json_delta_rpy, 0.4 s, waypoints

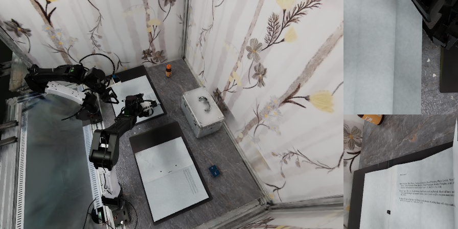R 323 166 105, 58 63 -51, 4 -65 -76, 95. L 167 208 170, 51 -33 -79, 3 -92 40, 73. Camera 229 -466 1012, 20 46 -86, 92 -40 0

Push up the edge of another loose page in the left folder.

{"right": {"position": {"x": 6.5, "y": 31.2, "z": 24.4}, "rotation": {"roll": 1.9, "pitch": 5.0, "yaw": 1.0}, "grip": 1.00}, "left": {"position": {"x": -0.4, "y": -0.9, "z": -2.8}, "rotation": {"roll": -0.5, "pitch": 0.2, "yaw": -1.5}, "grip": 0.77}}
